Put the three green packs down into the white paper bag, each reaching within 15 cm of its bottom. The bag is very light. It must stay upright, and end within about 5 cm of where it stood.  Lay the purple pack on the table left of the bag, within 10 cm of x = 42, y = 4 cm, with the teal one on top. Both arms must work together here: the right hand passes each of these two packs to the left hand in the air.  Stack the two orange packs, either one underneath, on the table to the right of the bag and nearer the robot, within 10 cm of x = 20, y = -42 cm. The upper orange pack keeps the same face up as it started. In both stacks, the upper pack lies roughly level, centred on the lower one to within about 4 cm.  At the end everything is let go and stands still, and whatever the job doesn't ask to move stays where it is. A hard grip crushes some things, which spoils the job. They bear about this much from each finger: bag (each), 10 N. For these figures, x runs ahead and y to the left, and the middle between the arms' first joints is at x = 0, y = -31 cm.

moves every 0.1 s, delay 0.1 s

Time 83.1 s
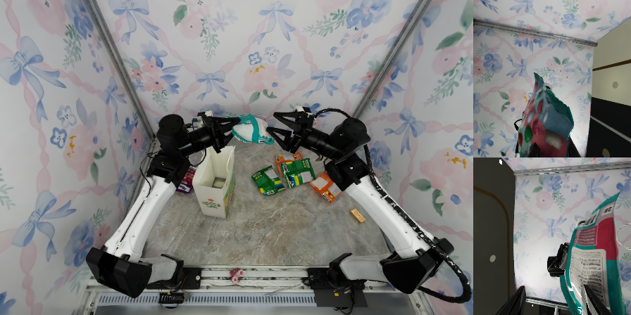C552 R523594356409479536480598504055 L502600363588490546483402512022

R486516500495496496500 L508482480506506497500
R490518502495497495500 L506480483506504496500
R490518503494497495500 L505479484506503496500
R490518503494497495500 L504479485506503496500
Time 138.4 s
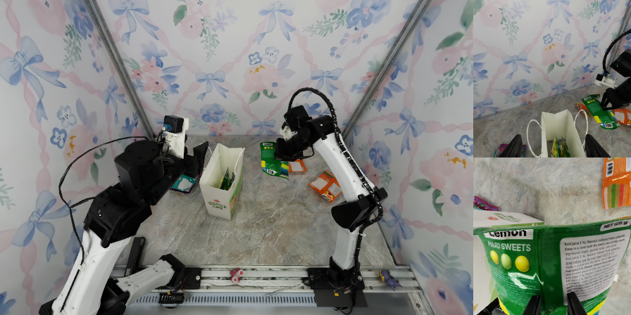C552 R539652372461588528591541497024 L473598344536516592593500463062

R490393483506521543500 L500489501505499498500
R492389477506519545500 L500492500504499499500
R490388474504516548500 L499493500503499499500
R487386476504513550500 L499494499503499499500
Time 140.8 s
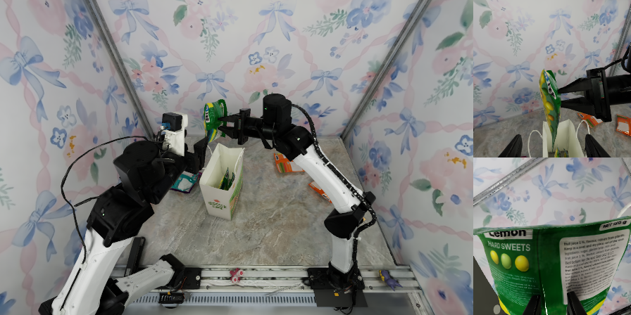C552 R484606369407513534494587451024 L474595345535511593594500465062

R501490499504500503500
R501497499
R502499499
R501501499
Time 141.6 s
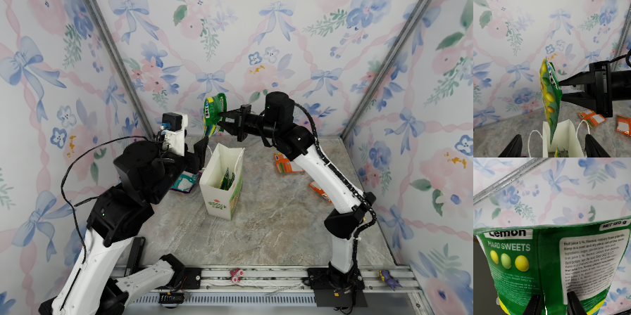C552 R483602369406507534490589455024 L474595345535511593594500465062

R503497498
R502497498
R502498499
hold
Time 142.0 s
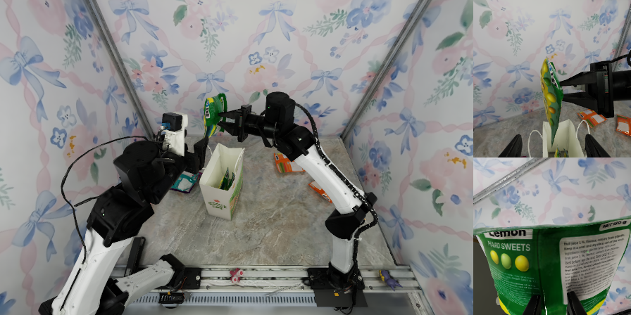C552 R484602369406507534490589455024 L474595345535511593594500465062

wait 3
L504501512500498501500
L507502524500496502500
L510501533501494502500
L512499540502493503500
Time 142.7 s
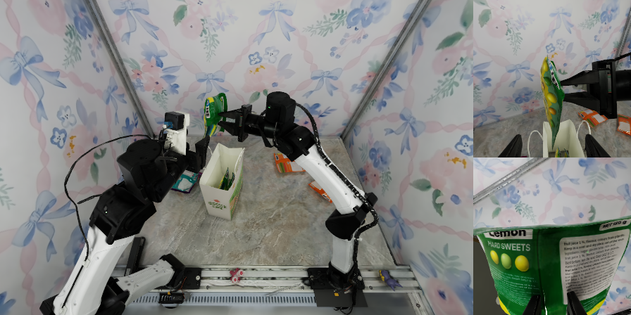C552 R484601369406507534490589455024 L476597349533514593594502466062

L508494533504493502500
L503486523506494500500
L497479511507495498500
L493475503508496496500
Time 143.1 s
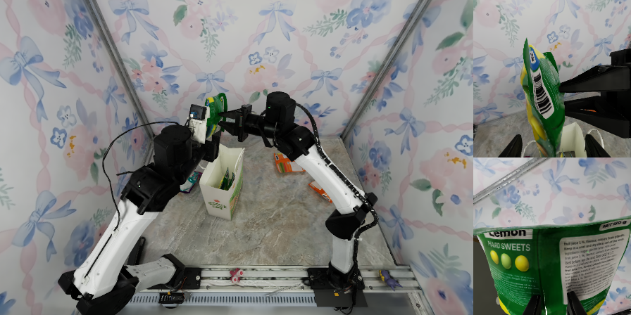C552 R484601369406507534490589455024 L481603359529520594595506469062

L494477501507497496492
L495480501506498497492
L495482500505498497500
L495482500505498497500
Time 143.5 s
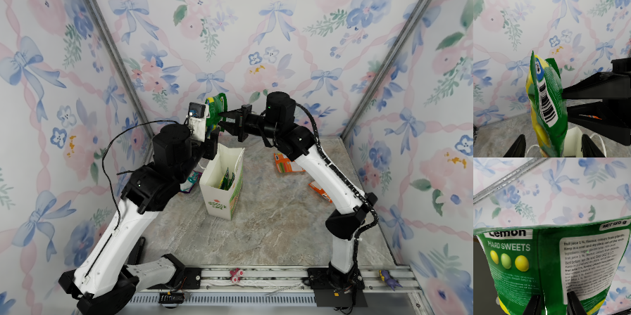C552 R484602369406507534490589455024 L480601359528517594595506471055

L495485500504498497500
L497491501503498499500
L499497501501499500463
L500500501500500500463
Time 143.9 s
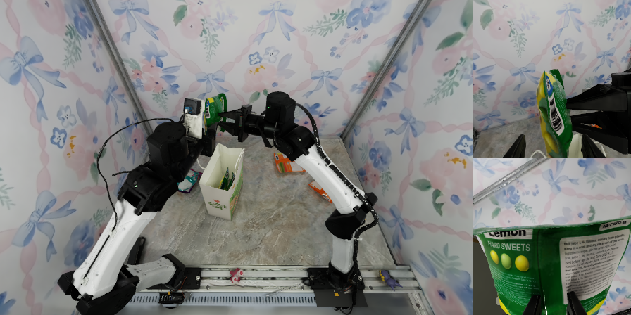C552 R484602369406507534491589455024 L479596359527513596596505473046

L501501500500500500481
hold
hold
L502501499
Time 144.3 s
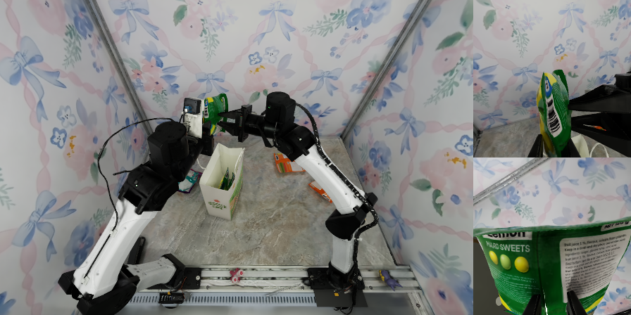C552 R484602369407508535491589455024 L478596360525512596596505474021

L502500499500502500507
hold
L502501499
L502501499
L502501499
L502500499
hold
L502501499
hold
L502501499
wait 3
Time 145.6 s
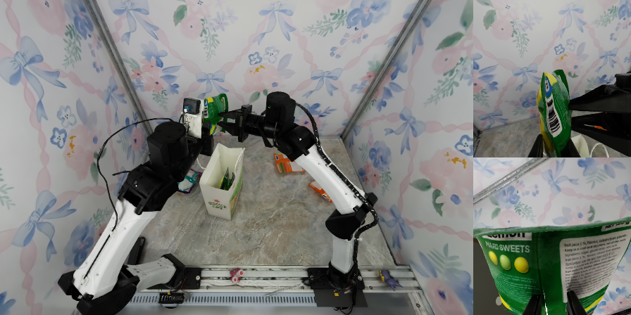C552 R484602369406508534491589455024 L478596360525512596596505474021

hold
hold
R500500500500500500514
R501500499500500500514
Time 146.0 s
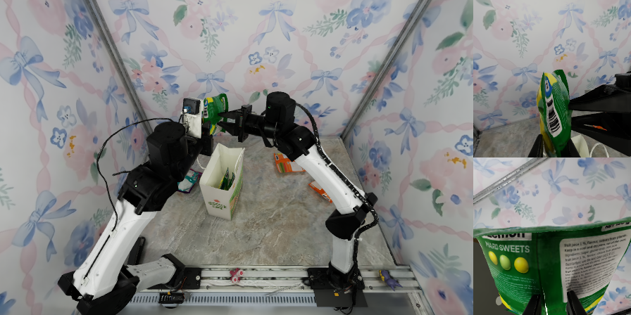C552 R484602368406508534491589455029 L478597360526512596596505474020

R514504496504503495509
R528509492508506490500
R549519486514510481506 L503501497494500501500
R565527485518514474506 L504503494488498503500
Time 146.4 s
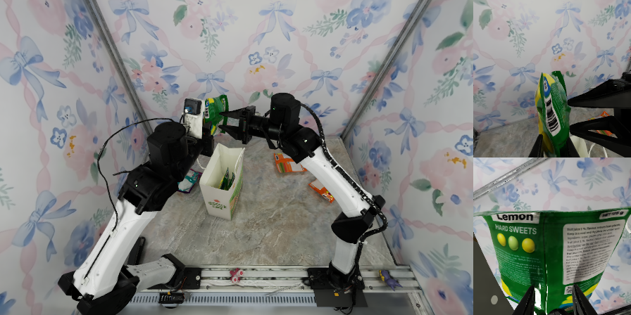C552 R488602365407509535494591459039 L479597360528513595596506471020

R576542494520516466500 L505504490482498504500
R578556504521516461500 L503506488478497504500
R572575516518514456500 L494522489476494507500
R567589523514511453500 L488535492476492509500
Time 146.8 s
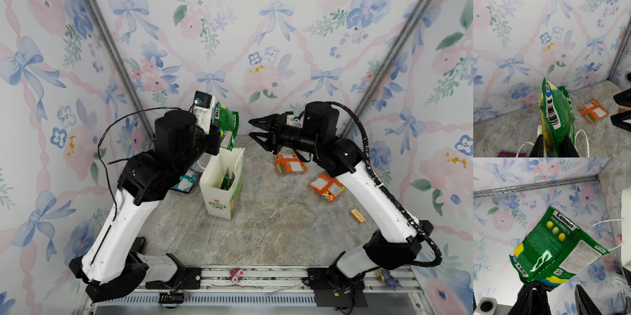C552 R512605359416520551513598483043 L485595357533527590594504465020

R565594525510507451500 L484552493472491512500
R567592522508504451500 L484557494471492514500
R569587517506500452500 L484559496470492514500
R570583513504497453500 L484562495470492515500
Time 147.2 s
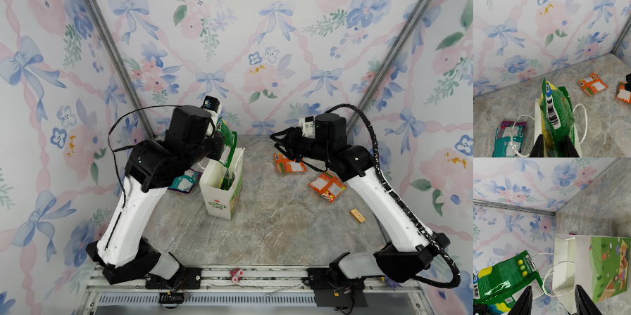C552 R536629367437546563555583494043 L486610356527556578593505465020

R570581510501494454500 L481567498471492515500
R570581509498491454500 L481571500472492515500
R571582507495488456500 L482569504475492514500
R570583506492486457500 L486566508479492513500
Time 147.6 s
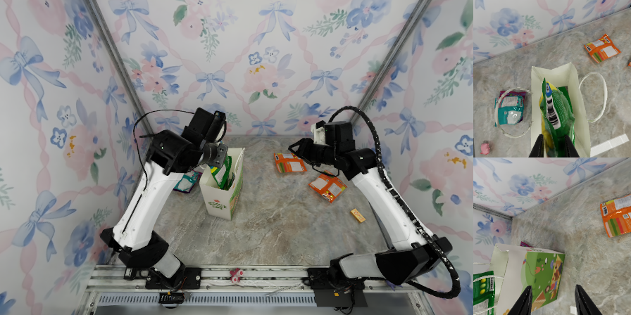C552 R556644372454561564580559500043 L484628356517576562594507466020

R569587506487483459500 L490561511483493511500
R568590505483481460500 L491558511486494510500
R568590503480479463500 L492554511489494508500
R568589499478477466500 L493552511490494507500
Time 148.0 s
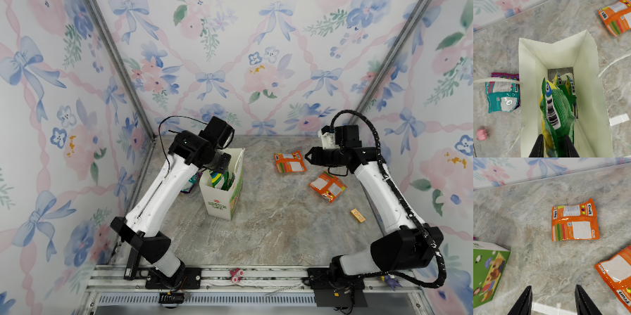C552 R578662378473577558596526510043 L484647359509587548594509466020

R567586497476475470500 L496549513493495505500
R567585495474473472500 L497548516495495503500
R560575494475474478500 L498558510493496504500
R552563493477475482500 L498556510494496503500
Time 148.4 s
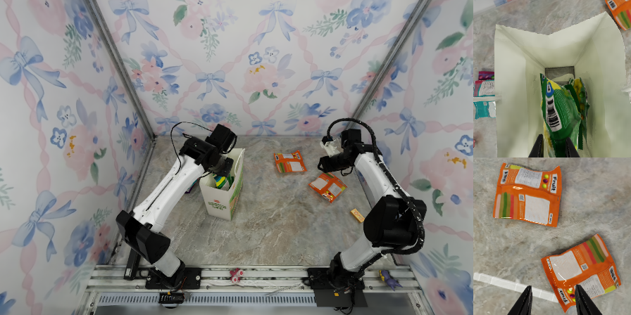C552 R599684382486590541596502528043 L485661363508589544594508467020

R538548489480479487500 L499544509497496501500
R527539486481483491500 L496537508499496501500
R514530481483489495500 L494528505500495502500
R507524479485494497500 L491530500497495503500
